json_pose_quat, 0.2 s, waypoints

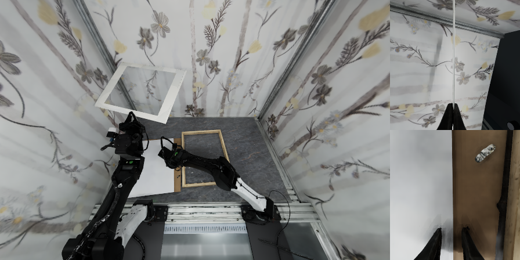R 298 202 19, 37 21 -91, 10 -98 -18, 25. L 354 351 420, 91 29 28, -33 12 94, 2. Camera -55 61 802, 63 -1 -77, -1 -100 1
{"right": {"position": [0.298, 0.202, 0.019], "rotation": [0.100, -0.976, -0.032, -0.191], "gripper": 0.025}, "left": {"position": [0.354, 0.351, 0.420], "rotation": [0.539, 0.299, 0.521, 0.590], "gripper": 0.002}}

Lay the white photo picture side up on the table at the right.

{"right": {"rotation": [0.106, -0.975, -0.031, -0.191], "gripper": 0.020}, "left": {"position": [0.353, 0.351, 0.421], "rotation": [0.538, 0.301, 0.523, 0.589], "gripper": 0.000}}
